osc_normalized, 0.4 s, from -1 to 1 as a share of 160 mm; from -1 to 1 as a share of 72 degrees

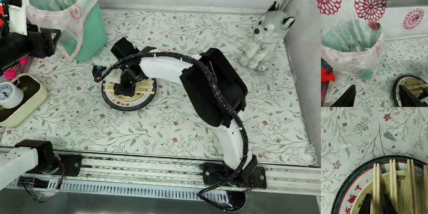R 275 113 52, 0 55 -83, 100 -1 0, 17. L 312 272 295, 89 -17 -43, -19 -98 1, 66. Camera -98 -76 717, 43 3 -90, 6 -100 -1

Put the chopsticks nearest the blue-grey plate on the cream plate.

[0.000, 0.002, 0.232, 0.048, -0.040, -0.001, 0.63, -0.205, -0.081, -0.161, -0.012, -0.052, -0.031, -0.54]
